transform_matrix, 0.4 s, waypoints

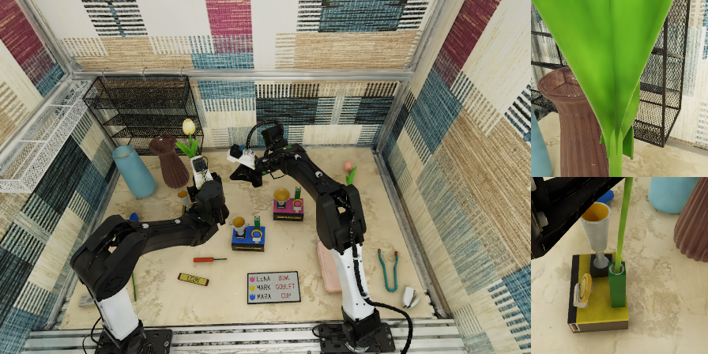R 442 35 194, 0 88 -47, 100 0 -1, 0. L 439 151 232, 88 47 -2, 47 -88 -5, 4. Camera -116 -60 887, 62 -1 -78, -3 -100 -1
right matrix: 0.010 1.000 -0.002 0.442 0.466 -0.003 0.885 0.035 0.885 -0.009 -0.466 0.194; gripper: 0.000
left matrix: 0.046 0.468 0.882 0.439 -0.036 -0.882 0.470 0.151 0.998 -0.053 -0.024 0.232; gripper: 0.004

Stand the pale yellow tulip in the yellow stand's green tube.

right matrix: 0.001 1.000 0.003 0.442 0.469 -0.003 0.883 0.035 0.883 0.000 -0.469 0.194
left matrix: 0.025 0.471 0.882 0.439 -0.015 -0.882 0.472 0.151 1.000 -0.025 -0.015 0.194; gripper: 0.000
